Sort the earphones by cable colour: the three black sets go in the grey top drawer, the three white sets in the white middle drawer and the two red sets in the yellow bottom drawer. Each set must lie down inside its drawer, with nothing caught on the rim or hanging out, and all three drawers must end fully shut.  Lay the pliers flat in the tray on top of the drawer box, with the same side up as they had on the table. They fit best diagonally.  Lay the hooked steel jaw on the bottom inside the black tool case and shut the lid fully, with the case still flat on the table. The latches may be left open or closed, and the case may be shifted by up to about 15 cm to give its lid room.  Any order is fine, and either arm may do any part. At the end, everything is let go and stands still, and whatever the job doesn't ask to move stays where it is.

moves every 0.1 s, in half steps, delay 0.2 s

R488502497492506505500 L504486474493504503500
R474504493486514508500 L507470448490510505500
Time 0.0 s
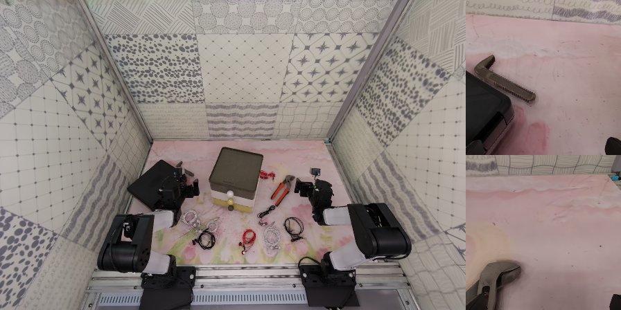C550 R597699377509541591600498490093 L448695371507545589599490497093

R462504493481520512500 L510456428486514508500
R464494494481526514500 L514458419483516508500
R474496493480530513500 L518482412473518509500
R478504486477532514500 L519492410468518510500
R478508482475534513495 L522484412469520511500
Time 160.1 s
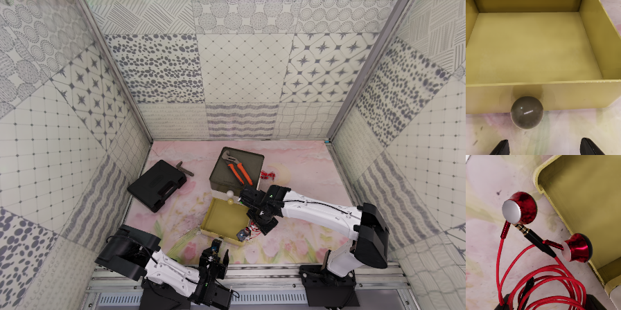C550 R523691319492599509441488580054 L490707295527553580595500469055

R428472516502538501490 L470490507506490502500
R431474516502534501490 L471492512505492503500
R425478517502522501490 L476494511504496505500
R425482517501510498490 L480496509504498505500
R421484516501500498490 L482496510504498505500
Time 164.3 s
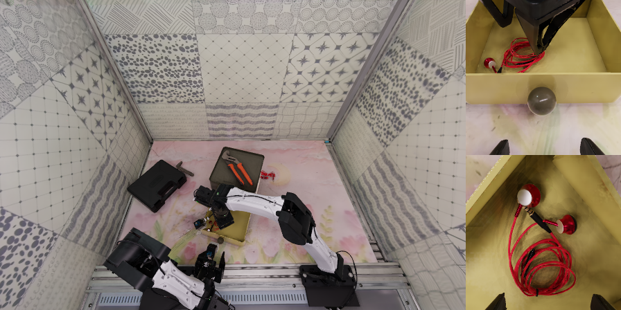C550 R488708331495599511454488588065 L486705294523550583596501473055

R503448499
R502448501504500505500
R502448501503500507500
R502452501503500507500
R499454502503500507500
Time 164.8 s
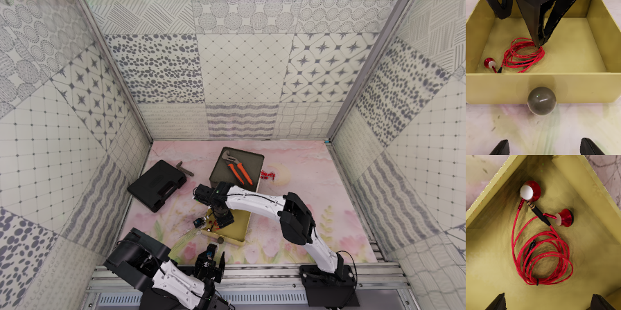C550 R489706330496599510454489588065 L486705294523550584596501473055

R497454501505500508500
R496454502505500508500
R498456503505500508500
R498456503505502508500
R498460503505500508500
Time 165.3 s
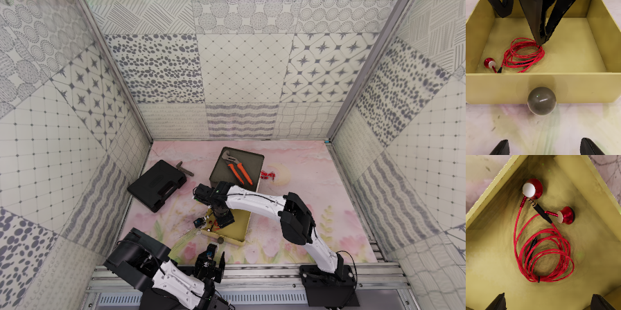C550 R489705330496599510454489588065 L486705294523550584596501473055

R498472503503500507500
R499490502
R500504500
R501510498
R500510500
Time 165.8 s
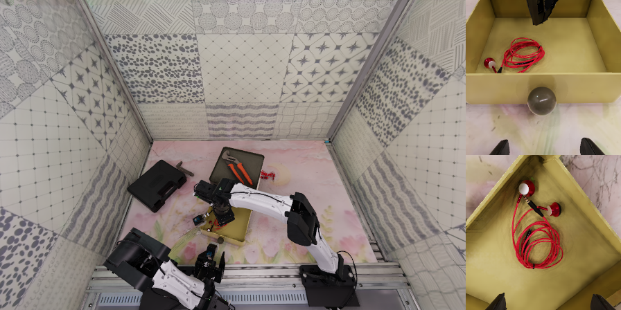C550 R488699331492599512455485588065 L486705294523550584596501473055

R500510500
R500508500
R500508500
R501508498
R501508498
R501508498
R500508500
R495464485496508502500
R489422472493514507500
R526400459489522514500
R566402445485528519500
R601438438481526514500
R594452453487526518500
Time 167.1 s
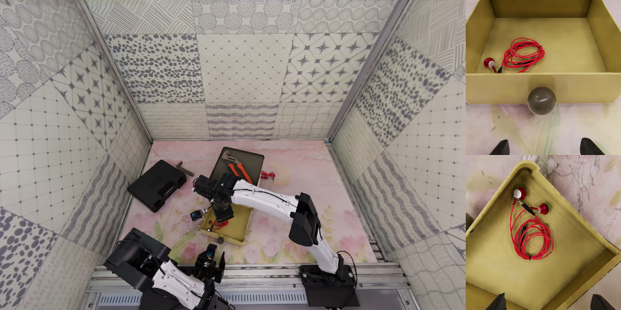C550 R491689328489599511462485591065 L486705294523550584596501473055

R577472468489524521500
R547490482493518519500
R544496483493516519500
R546494484493516522500
R563494479493518522500
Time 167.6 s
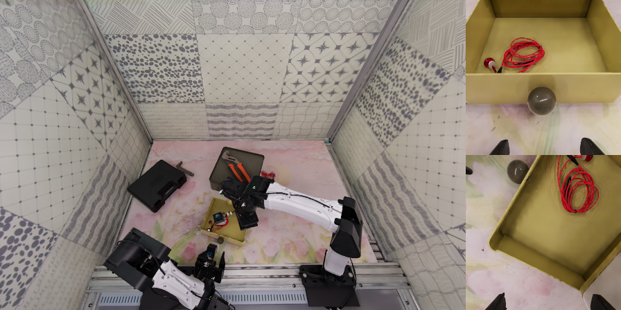C550 R511684321485599507474490596065 L486705294523550584596501473055

R547486485494516520500
R545486488496516521500
R549492491493516522500
R568502486492518521500
R550496489493514519500
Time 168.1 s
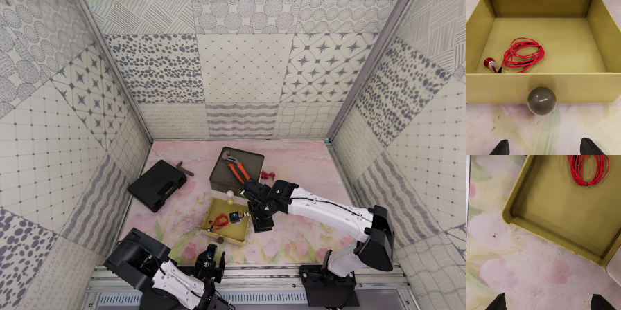C550 R525685319478597505485491598065 L486705294523550584596501473055

R545494500494512520500
R548498514492514521500
R563506521491516522500
R545502514493510519500
R533500523494504520500
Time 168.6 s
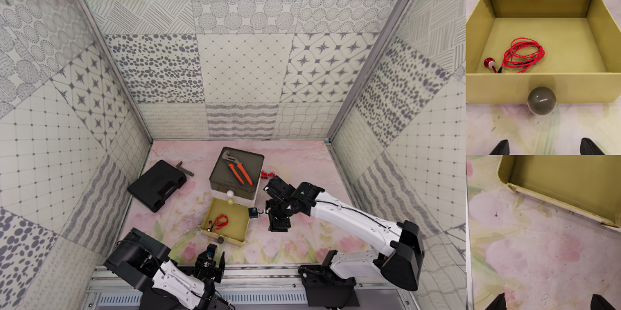C550 R541686321471596505501495600065 L486705294523550584596501473055

R526502538495502518500
R535510553494504517500
R524510541495500516500
R513512544495498516500
R507508556497498517500
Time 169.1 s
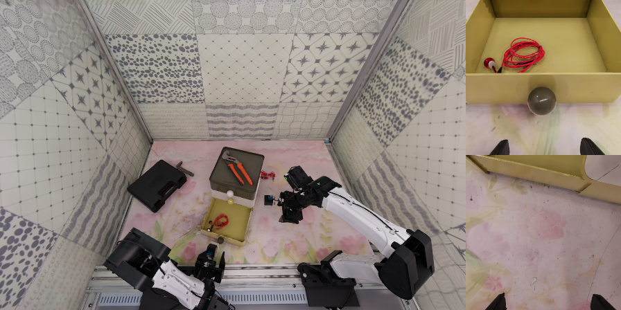C550 R552688331466594505512499599065 L486705294523550584596501473055

R508506574497502517500
R500498567500500514500
R497494569504500517500
R497494572503500518500
R501498584500504519500
